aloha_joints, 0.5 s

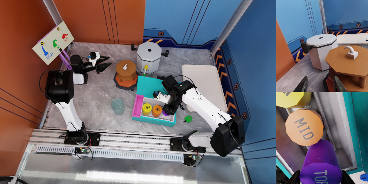R joints 32 77 58 -70 -1 -31, 184 -188 113, 3 2 -100, 89 -46 1, 58. L joints 7 115 55 63 72 7, 443 195 186, 41 -91 2, -90 -41 -17, 40. Camera -141 -9 913, 46 1 -89, 6 -100 2
[0.114, 2.006, 0.957, 1.096, 1.261, 0.118, 0.44, 0.560, 1.341, 1.014, -1.223, -0.014, -0.534, 0.62]

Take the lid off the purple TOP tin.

[0.114, 2.006, 0.957, 1.096, 1.261, 0.118, 0.43, 0.559, 1.354, 0.935, -1.147, -0.015, -0.534, 0.59]
